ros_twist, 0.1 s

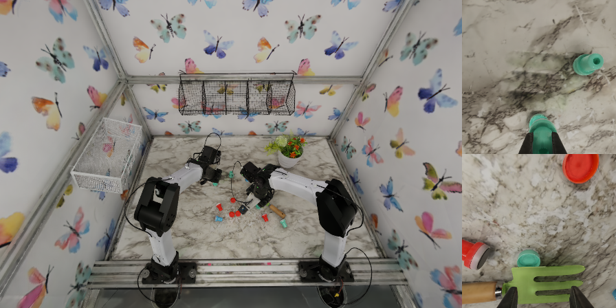R 274 -55 65, 8 2 -100, 73 68 7, 42. L 403 143 75, 42 -21 -88, -37 -93 4, 16. Camera -128 75 887, 64 -1 -77, -1 -100 1

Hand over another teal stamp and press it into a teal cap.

right_twist: {linear: {x: 0.003, y: 0.014, z: -0.005}, angular: {x: 0.00, y: 0.00, z: 0.00}}
right_gripper: {position: 0.042}
left_twist: {linear: {x: 0.000, y: -0.005, z: -0.002}, angular: {x: 0.00, y: 0.00, z: 0.00}}
left_gripper: {position: 0.000}
